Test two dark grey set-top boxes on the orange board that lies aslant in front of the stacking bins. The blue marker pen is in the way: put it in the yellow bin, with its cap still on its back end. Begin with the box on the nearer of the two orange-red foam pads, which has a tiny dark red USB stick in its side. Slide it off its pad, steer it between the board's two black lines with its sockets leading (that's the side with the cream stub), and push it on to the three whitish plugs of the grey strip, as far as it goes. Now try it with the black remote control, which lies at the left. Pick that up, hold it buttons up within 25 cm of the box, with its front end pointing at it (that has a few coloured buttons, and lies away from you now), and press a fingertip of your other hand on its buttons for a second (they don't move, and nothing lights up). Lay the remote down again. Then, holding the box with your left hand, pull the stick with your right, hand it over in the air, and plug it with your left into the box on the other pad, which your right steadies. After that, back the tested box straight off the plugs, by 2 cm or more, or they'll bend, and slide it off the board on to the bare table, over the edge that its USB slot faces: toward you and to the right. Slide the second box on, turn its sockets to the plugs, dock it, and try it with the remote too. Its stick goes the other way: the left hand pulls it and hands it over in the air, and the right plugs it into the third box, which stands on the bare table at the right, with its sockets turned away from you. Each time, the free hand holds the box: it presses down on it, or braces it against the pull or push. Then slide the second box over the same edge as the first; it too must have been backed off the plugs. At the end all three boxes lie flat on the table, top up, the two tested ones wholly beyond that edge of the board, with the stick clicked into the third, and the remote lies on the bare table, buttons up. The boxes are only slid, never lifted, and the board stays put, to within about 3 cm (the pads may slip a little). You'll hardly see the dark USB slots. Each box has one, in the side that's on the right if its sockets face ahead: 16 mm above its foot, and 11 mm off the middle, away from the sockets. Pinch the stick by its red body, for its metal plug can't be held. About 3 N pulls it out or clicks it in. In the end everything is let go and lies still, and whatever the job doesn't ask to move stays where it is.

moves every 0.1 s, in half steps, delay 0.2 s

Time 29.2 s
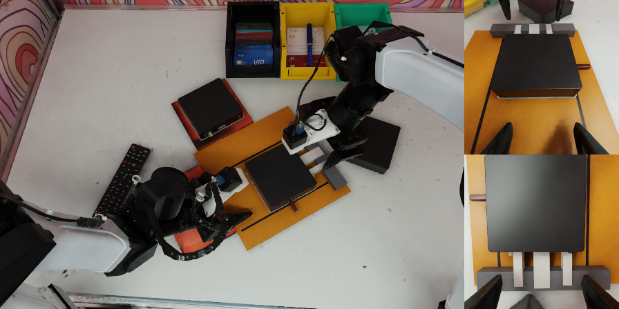C565 R532662327464592482453499588082 L497667305575554539547499412061

R479530486 L498500504
R477524484 L498500504
R475522482494498502500 L498500504
R468520478494498502500 L498500504
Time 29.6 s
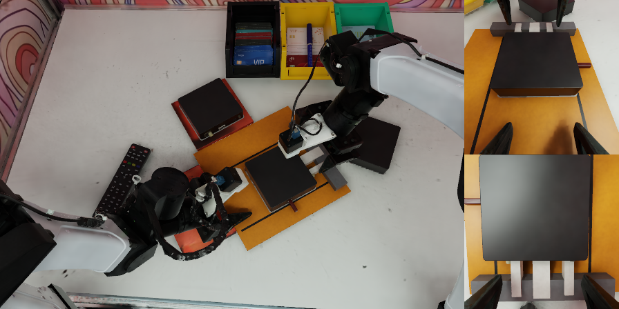C565 R530664326464592482453499588082 L496668305574554539547499412061

R466518476 L498500504
R466518476 L498500506
R464518475 L498498504500498500500
R458518471 L500498504
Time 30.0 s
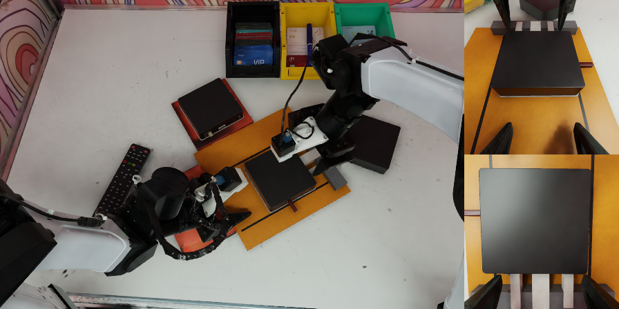C565 R527664325465592482453499588082 L496668305574555539548499412061

R456518469 L502498502
R460518471496498504500 L502498502
R462520471496500504500 L500498502
R468522478494500504500 L498498504
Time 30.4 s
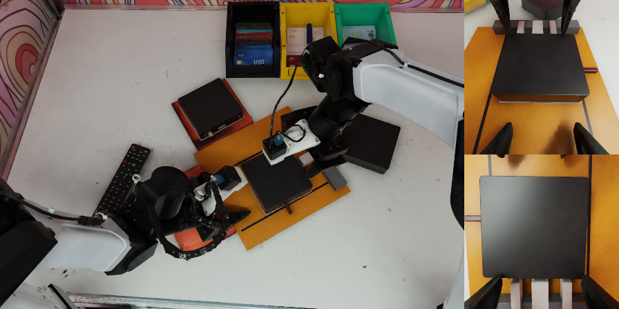C565 R523663323465592482453499588082 L496668306574555540548499412061

R473522486494498504500 L499500508
R479522494494498504500 L499500510
R482522499494500504500 L499500510
R482522503494500504500 L498502506
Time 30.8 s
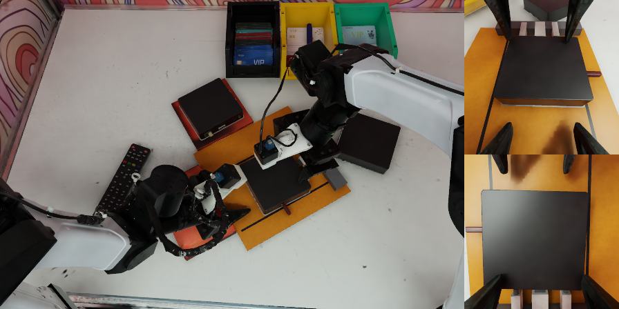C565 R520663321465592482453499588082 L496667307573554541549499413061

R480522505494498504500 L498504504
R482522503496498504500 L502504498
R484522501496498504500 L502504494
R486522499496498504500 L503502492
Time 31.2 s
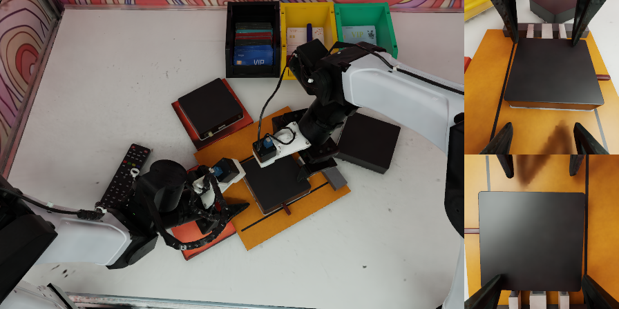C565 R519663322465592482454500589082 L495667310573554542551500414061

R486522499496498504500 L504502494
R486522499496498504500 L504502494
R486522499496498504500 L502502494
R488522499 L502502496
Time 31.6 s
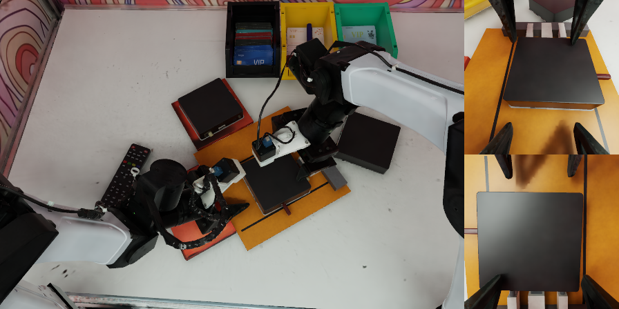C565 R519663322465592481454500589082 L495668309573554541549499413061

R490520499
R494520498
R494520498
R496520498
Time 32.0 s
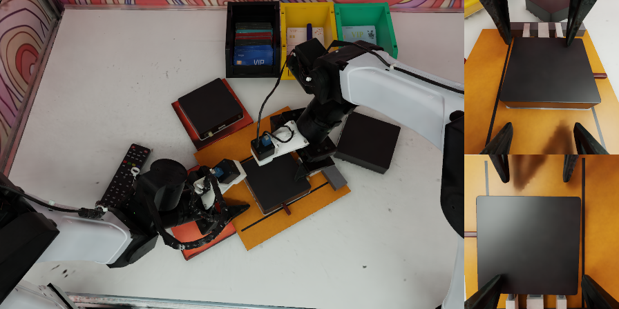C565 R518663322463591480454500589082 L495668309574554540548499412061

R496520498
R496520498
R496520498
R496520498
R496520498
R496520498
R496520498
R500508500 L494500498500502502500
R502494502 L488498497500506502500
R517488507 L483498493500510500500
R533484510500500502500 L483494489500512500500
R553486510500502502500 L483490483502516498500
R569486511498506502500 L480490477502520498500
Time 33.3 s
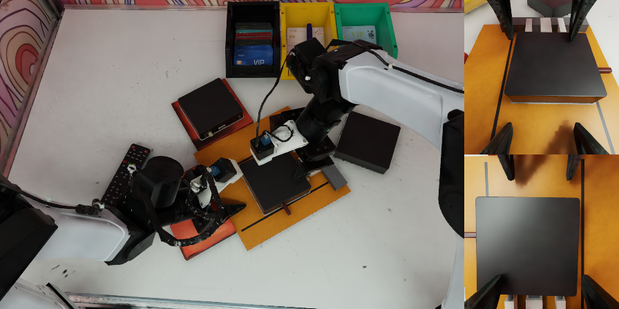C565 R518663323463591480453500588082 L493669310574556538547499412061

R562496503 L478492476502520498500
R546504493 L476496474500520500500
R523512484 L480496473500518500500
R509518485 L484496473498518500500
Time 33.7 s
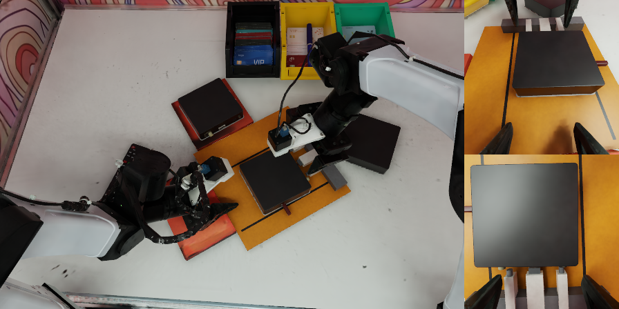C565 R527665326461590481457501590082 L489668309576555535542499409061

R505520492 L486498473498516500500
R504520494 L488498473498516500500
R502512496 L492498477498512498500
R503508492 L496496478498510498500
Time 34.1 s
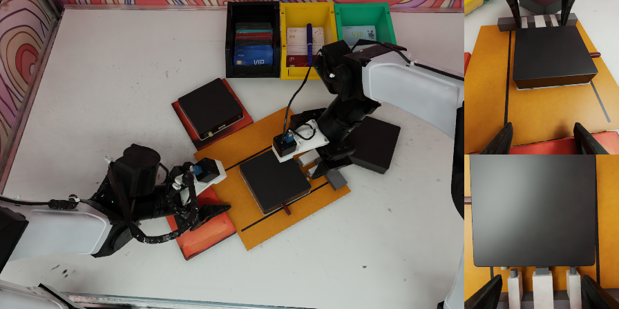C565 R527668325461590481456500590082 L487667308578555530537500407061

R495500488 L501496482500508498500
R489498483 L501496484500506498500
R482498477 L499496486
R480496475 L499496486
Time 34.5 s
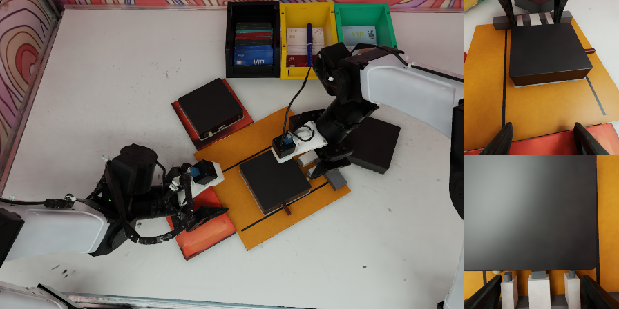C565 R526669325461590482456499590082 L486667308579555528534500406061

R484496473498510500500 L499496488
R486492469498516500500 L499498492
R484488469498524502500 L500500496
R478486470498526502500 L500504496
